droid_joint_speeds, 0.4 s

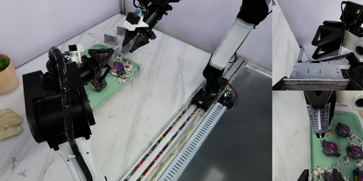R joints 11 80 65 -48 -46 -71, 281 -115 206, 16 77 -62, 97 -2 23, 33. L joints -27 107 46 63 67 -75, 288 -23 200, -8 -100 4, -28 6 96, 75. Camera -127 331 648, 43 -51 -75, -76 -65 1

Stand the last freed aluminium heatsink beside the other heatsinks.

[-0.01, 0.02, 0.02, -0.03, 0.00, -0.02, 0.65, 0.00, 0.00, 0.00, 0.00, 0.00, 0.00, 0.63]
